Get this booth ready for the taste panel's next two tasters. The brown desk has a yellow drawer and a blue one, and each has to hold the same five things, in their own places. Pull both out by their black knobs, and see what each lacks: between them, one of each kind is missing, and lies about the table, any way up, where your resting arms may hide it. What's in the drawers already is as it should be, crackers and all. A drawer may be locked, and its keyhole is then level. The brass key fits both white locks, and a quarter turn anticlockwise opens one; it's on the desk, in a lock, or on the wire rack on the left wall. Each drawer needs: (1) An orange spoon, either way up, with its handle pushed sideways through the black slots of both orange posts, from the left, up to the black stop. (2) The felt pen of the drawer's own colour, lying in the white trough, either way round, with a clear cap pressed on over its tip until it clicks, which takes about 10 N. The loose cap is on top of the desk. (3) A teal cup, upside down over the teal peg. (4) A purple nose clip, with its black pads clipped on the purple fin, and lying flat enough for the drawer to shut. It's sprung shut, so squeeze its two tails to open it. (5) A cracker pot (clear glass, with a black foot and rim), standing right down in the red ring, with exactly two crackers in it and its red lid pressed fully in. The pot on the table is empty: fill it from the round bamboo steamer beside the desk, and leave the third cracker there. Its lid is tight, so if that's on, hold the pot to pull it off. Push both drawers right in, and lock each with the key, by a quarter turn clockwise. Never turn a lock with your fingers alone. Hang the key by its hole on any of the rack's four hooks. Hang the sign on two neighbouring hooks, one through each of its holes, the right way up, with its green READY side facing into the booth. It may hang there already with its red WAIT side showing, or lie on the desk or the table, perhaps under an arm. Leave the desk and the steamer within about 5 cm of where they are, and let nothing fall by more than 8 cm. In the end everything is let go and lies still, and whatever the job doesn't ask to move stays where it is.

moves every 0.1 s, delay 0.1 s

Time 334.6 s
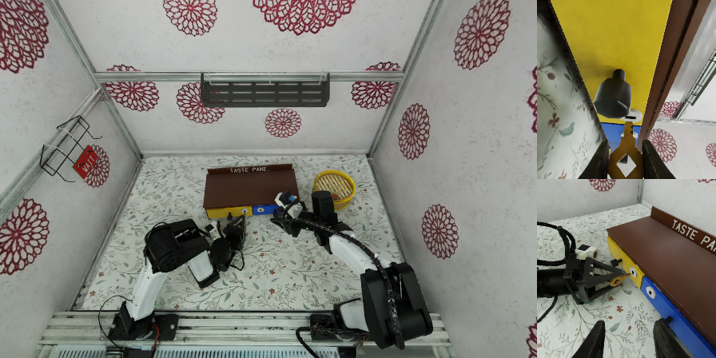C551 R503683362419541542546500589041 L473709372531510595500401511030

hold
hold
hold
hold
hold
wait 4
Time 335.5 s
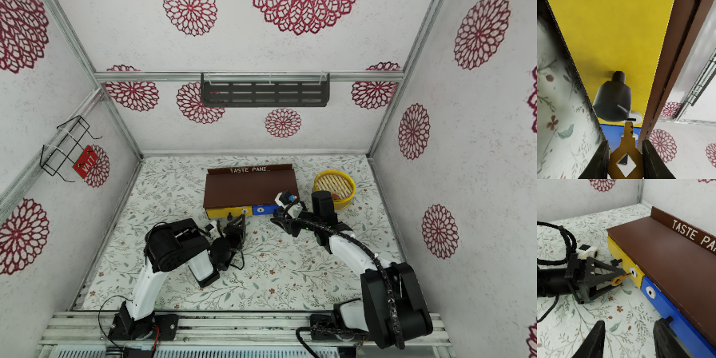C551 R503683362419541542546500589041 L473709372531510594500401511030

hold
hold
L500499501
L500499502
L500499502
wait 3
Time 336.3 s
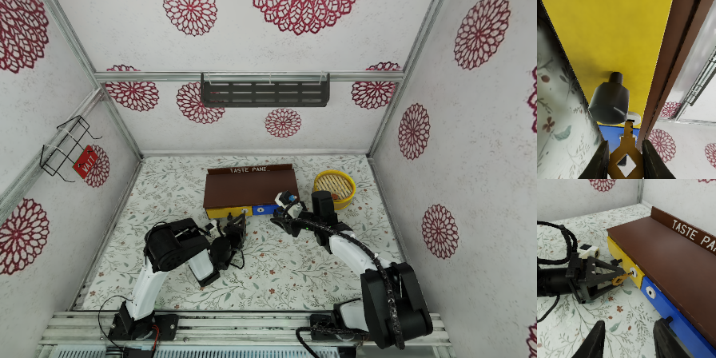C551 R503683362419541542546500589041 L473709373531510594499401510030

L500501501
L500500502
hold
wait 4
L499501501
L499501502
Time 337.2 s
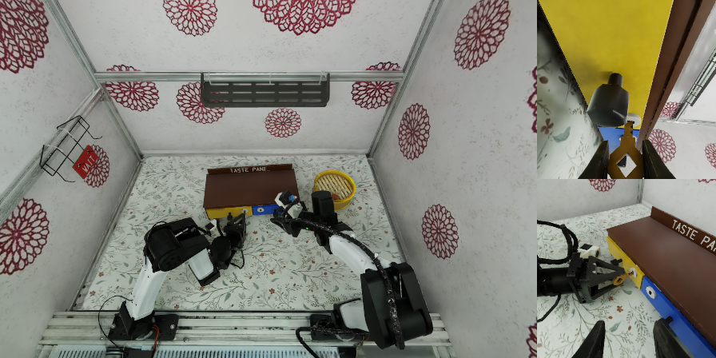C551 R503683362419541542546500589041 L473709373531510594500401510030

hold
hold
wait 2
L500500502
L500500503
L500500503
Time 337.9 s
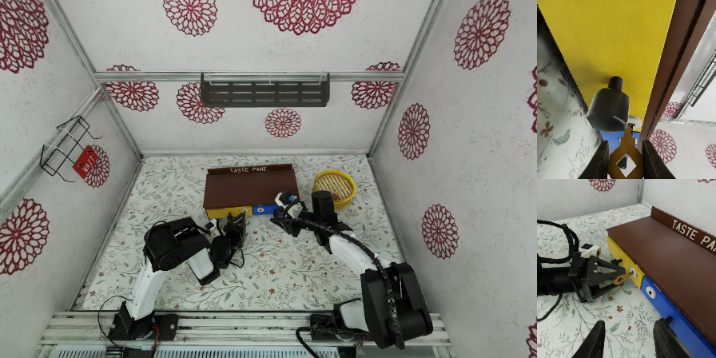C551 R503683362419541542546500589041 L473709374531510594500401511030

hold
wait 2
L500501502501500500490
L499500505
L499500508
L499500510
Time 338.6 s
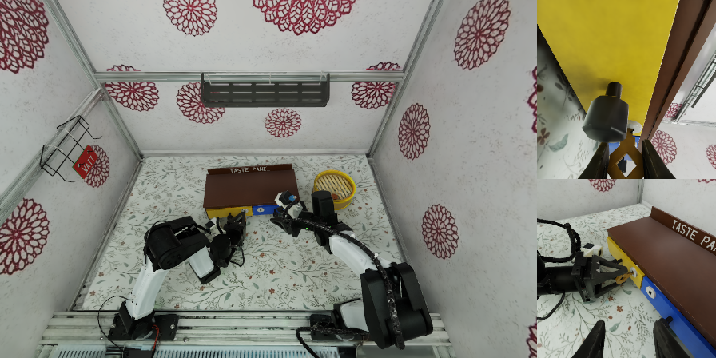C551 R503683362419541542546500589041 L473709375531510595500401510030

L500500508
L500500505
L500499502500500508490
L500499502500500516490
L500499502498499523490
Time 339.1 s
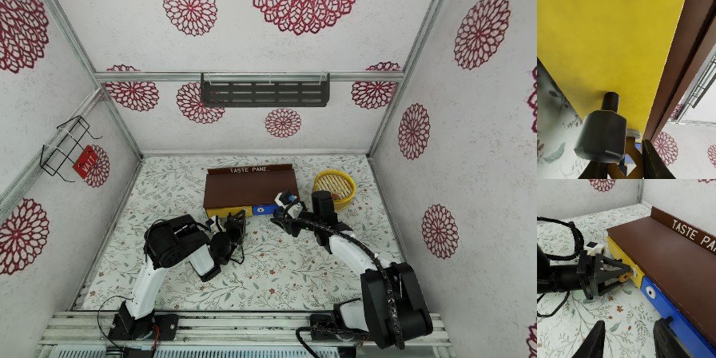C551 R503683362419541542546500589041 L473709377531510594503400509030

L500498502497499527490
L500498502496499529490
L501498502497499530490
L501498502497499530490
L501498502497499530490
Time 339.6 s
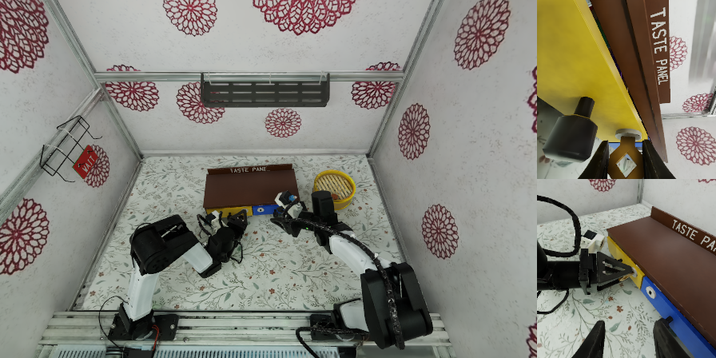C551 R503683362419541542546500589041 L472709377527521594533406512030

L501498502497499531490
L501498502497499531490
L500497502497499530490
L500497502496500530490
L500497502496500530490
